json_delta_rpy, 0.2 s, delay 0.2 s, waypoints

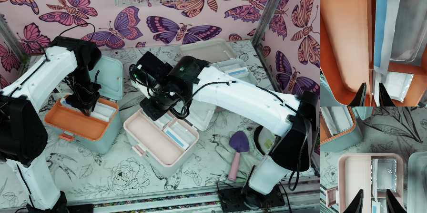R 251 -12 201, 31 25 -92, 63 -78 0, 32. L 301 201 145, -15 7 -99, 88 -45 -16, 18. Camera -128 5 782, 55 -6 -83, -10 -99 0

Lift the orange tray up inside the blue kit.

{"right": {"position": {"x": 12.3, "y": -6.7, "z": -35.2}, "rotation": {"roll": 0.0, "pitch": -0.1, "yaw": -0.1}}, "left": {"position": {"x": -8.9, "y": 3.1, "z": 34.7}, "rotation": {"roll": -3.5, "pitch": -7.7, "yaw": 0.6}}}
